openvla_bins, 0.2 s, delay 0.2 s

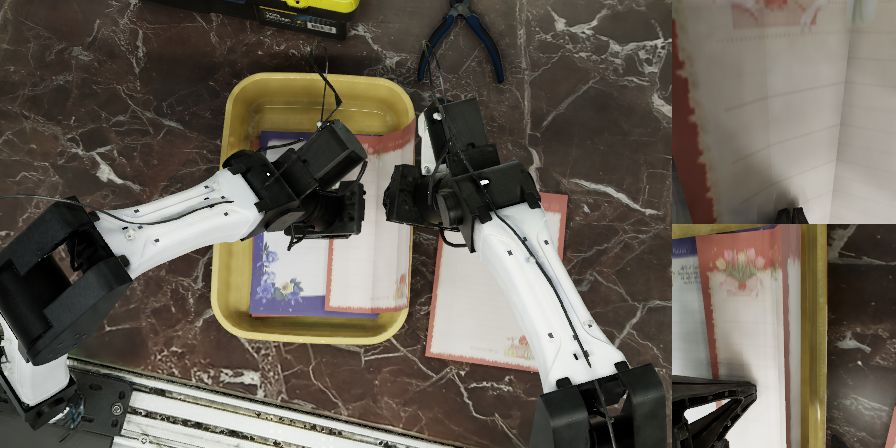R 86 -28 1003, -33 1 94, 93 14 33, 45. L 23 -1 1070, 47 20 86, 88 -4 -48, 0. Camera 1078, 0 -21 -98

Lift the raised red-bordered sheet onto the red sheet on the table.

127 129 133 128 128 127 0 128 128 128 128 128 128 0
